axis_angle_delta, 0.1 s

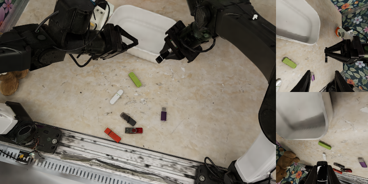R 308 -47 131, 0 50 -87, -47 -77 -44, 16. L 273 58 188, 49 -69 -54, -3 -63 78, 42. Camera -90 -55 733, 39 9 -92, 24 -97 0

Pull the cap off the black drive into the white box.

right position: 3.2 1.9 2.3; rotation: 0.25 0.45 -0.86 28.4; gripper: 0.0
left position: 3.3 -3.3 -1.2; rotation: -0.63 -0.59 0.51 3.8; gripper: 4.2
